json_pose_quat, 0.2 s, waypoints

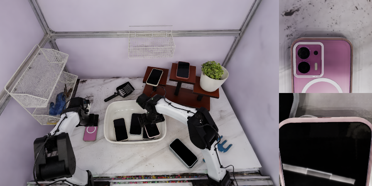R 336 -14 44, 12 1 -99, 27 -96 2, 88. L 333 346 69, 35 -2 -94, 0 -100 2, 88. Camera -116 57 878, 64 -1 -77, -2 -100 0
{"right": {"position": [0.336, -0.014, 0.044], "rotation": [0.001, 0.989, 0.136, 0.061], "gripper": 0.088}, "left": {"position": [0.333, 0.346, 0.069], "rotation": [0.010, 0.984, 0.001, 0.176], "gripper": 0.088}}

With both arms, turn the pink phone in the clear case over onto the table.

{"right": {"position": [0.333, -0.014, 0.032], "rotation": [0.002, 0.989, 0.138, 0.057], "gripper": 0.089}, "left": {"gripper": 0.089}}
